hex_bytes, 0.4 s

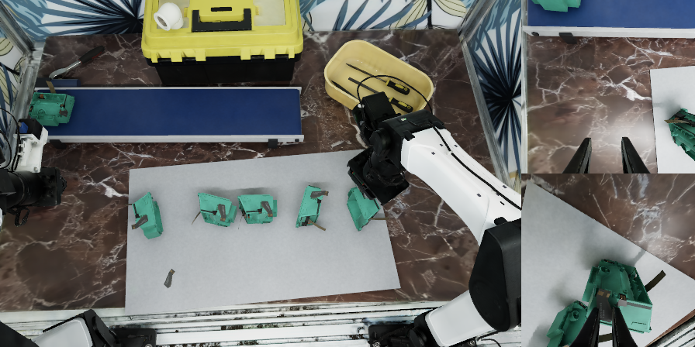R 216 778 293, 0 100 0, 58 0 -81, 13. L -391 728 286, 1 91 42, 100 -1 1, 31. Camera 871, 0 92 39, 100 0 0

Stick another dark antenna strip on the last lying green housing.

7EC8338527B57EA7F9E66800800800800800800AA7
